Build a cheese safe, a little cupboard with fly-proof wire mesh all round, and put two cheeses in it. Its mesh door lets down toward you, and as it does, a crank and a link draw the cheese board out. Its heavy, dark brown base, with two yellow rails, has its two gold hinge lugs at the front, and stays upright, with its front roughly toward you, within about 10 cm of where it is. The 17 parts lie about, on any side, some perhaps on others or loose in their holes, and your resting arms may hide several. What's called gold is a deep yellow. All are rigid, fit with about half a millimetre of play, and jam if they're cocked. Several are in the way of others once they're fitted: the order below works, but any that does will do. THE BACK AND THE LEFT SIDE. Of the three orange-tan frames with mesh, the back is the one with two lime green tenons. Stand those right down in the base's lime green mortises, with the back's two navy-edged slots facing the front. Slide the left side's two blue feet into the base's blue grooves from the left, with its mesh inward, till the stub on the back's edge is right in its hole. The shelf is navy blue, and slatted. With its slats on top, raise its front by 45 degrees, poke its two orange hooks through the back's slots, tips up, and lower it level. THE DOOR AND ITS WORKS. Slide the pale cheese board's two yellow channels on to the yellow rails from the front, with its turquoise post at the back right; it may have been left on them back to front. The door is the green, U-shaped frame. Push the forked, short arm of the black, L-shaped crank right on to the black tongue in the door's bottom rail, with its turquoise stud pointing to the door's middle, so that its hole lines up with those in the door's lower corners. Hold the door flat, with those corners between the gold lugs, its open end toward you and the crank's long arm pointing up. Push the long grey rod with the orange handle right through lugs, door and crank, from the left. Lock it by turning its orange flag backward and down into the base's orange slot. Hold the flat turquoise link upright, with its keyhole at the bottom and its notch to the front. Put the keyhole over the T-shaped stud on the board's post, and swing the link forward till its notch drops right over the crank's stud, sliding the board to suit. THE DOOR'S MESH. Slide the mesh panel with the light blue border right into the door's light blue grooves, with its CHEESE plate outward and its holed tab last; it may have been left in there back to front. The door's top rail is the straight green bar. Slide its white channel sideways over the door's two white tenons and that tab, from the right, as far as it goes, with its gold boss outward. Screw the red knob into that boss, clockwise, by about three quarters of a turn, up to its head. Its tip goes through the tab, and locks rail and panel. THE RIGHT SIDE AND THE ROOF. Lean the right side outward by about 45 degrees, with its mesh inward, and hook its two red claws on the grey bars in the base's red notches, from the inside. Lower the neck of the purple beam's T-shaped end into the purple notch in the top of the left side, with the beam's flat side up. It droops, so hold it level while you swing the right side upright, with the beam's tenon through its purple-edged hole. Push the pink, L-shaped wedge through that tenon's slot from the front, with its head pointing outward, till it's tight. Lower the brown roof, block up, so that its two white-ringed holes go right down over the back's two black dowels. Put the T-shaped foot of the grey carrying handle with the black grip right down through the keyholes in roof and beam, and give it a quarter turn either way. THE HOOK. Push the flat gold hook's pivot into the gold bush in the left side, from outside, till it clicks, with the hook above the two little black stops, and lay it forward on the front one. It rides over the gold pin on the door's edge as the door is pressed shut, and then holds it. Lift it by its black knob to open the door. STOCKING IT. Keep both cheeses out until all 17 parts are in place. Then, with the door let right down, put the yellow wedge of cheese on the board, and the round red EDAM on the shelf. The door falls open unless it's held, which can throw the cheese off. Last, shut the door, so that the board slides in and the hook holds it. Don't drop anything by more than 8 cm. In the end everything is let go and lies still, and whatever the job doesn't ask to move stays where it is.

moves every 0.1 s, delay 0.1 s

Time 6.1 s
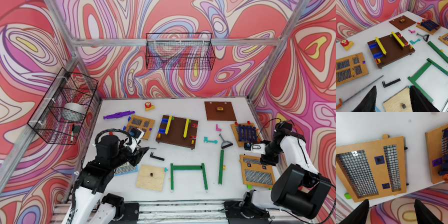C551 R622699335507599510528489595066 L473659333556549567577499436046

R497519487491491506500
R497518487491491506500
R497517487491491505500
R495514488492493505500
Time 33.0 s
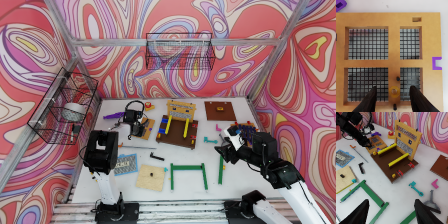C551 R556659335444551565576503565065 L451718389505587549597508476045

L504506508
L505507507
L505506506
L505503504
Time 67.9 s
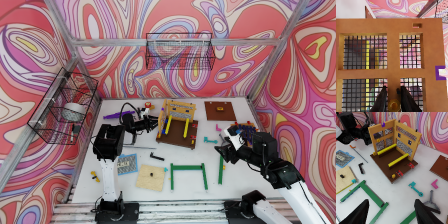C551 R556658335444551565576503565066 L490688388595500531500400499018

L516501489498506499490
L511501492498505499490
L507501494498503499490
L504501497499502499490
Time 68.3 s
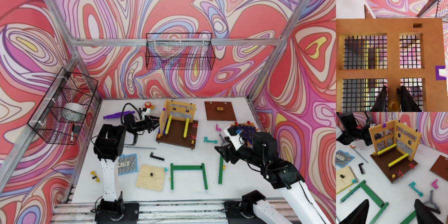C551 R556658335444551565576503565066 L491688388595500531500400499018

L503500499499501499490
L500500501500500499490
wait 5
L507501495499503499490
L513501488498506499490
L519502483497509499490
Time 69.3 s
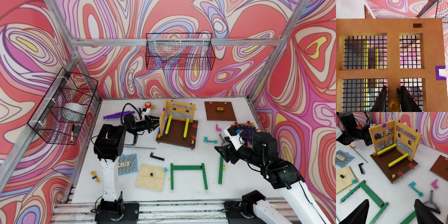C551 R556658335444551565576503565066 L491688388595500532500400500018

L523502478496512499490
L522502478496512499490
L521502479496512499490
L521502479496512499490
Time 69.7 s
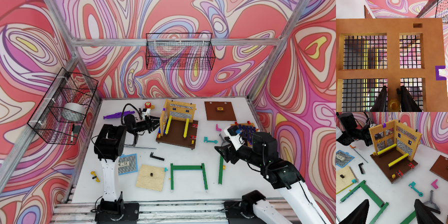C551 R556658335444551565576503565066 L491688388595499532499400500018

L517502483497510499490
L513501487497508500490
L511501489498506500490
L510501490498506500490
L508501492499504500490
L506501494499503500490
L504500497499502500490
L502500499500501500490
L502500500
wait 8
R487508497499496499472 L501500500500500500526
R475516493498493499472 L501499500500500500526
R465523492497490498484 L501500500500500500521
R465527494496492498500 L487503495
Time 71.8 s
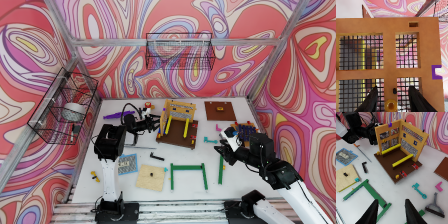C551 R551660333440552560572502570038 L491687388595498532499400499042

R467526497497494498500 L473503490499499501500
R467524498499494498500 L460503485500498501500
R478514501 L465501489500497501500
R477514501500497500500 L472492488505493503500
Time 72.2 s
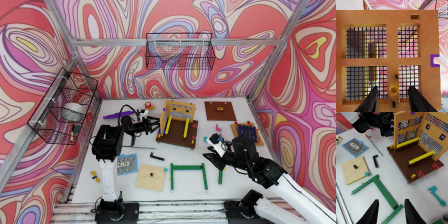C551 R539670329435558549562503579037 L484688384595499530499400499042

R473515499500496500500 L481485484509492505500
R467521495499493499500 L483482479512491507500
R464522494499492498500 L485483482513489508500
R464523496500492498500 L487490485512488509500
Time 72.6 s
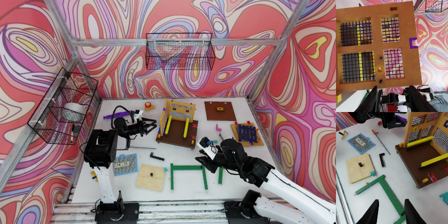C551 R532675328433560544556503583037 L482681377595499531502401489042

R464522496500493499500 L489496488510487510500
R464521495500492499500 L489499490510486511500
R462519495501492500500 L488500490509485512500
R463519495501492500500 L488503491508485512500
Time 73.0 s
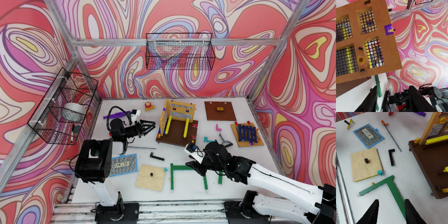C551 R520684325432565534547503588037 L481674370593501536511404474042

R462518494501491500500 L488504491508485513500
R461517494501491500500 L487506491507486514500
R461515494501490500500 L488508491506486515500
R458512495502490501500 L488510489506487516500
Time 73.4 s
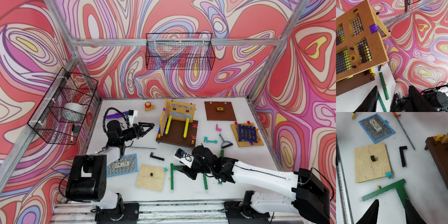C551 R511694322433569526539504592037 L480668365590504543522410462042

R456510494503489501500 L489513488505488517500
R456511493503488501500 L489516488504488517500
R456513491502487500500 L489516488503489517500
R457515490501487500500 L488518488503489518500
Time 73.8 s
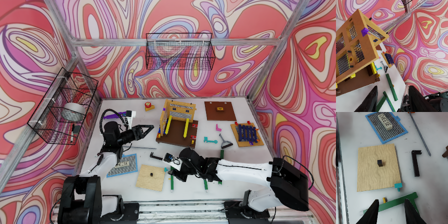C551 R499701320433571520530502595037 L479663360586509550535419453042

R458516489501487500500 L488519488502490518500
R471509491501490501500 L488518486504490521500
R483503494501493501500 L487516483505490523500
R492497496501496502500 L487514482506491526500
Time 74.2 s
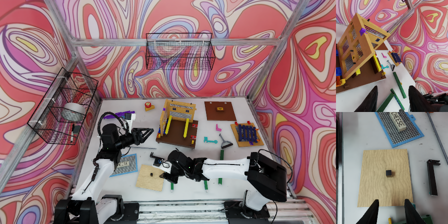C551 R489706318433573513521502598037 L478661354582516555548430448042

R493496497501497502500 L486511482507491527500
R494498497501497501500 L485511483507492529500
R494498496500497501500 L484513482506493529500
R495498497 L483515482505494530500
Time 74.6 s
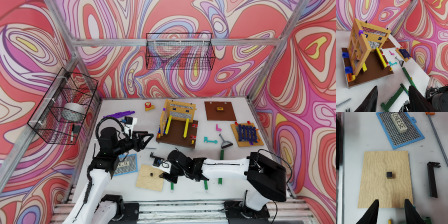C551 R488705318432572513520501598037 L478658346576525560562449441042

R496500497 L483517482505495530500
R499503498 L484519489502495524500
R500503499 L484519490501495523500
L484518491501495522500
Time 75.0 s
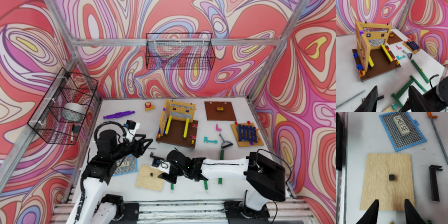C551 R487705317431572511518501598037 L477657339570535563571470437042

L486514490502496522500
L486515494501495518500
L485514495501495516500
L485514496501495516500
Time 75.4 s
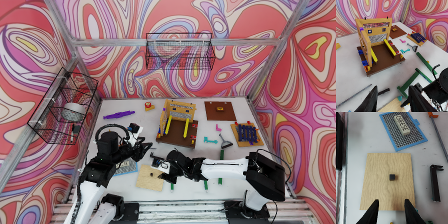C551 R487705317431572511518501598037 L476657336566541563574482435042

L485511494501496517500
L486511494501497517500
L485511495501496516500
L486513497500496513500
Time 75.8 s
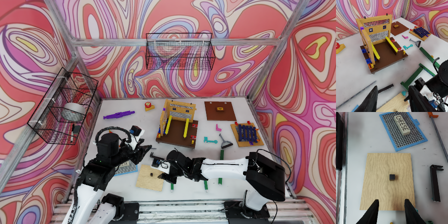C551 R487705317431572511518501598037 L476657334563545564574491433042

L487513499499495510500
L487511502499495508500
L488510502499495507500
L488509502499495507500
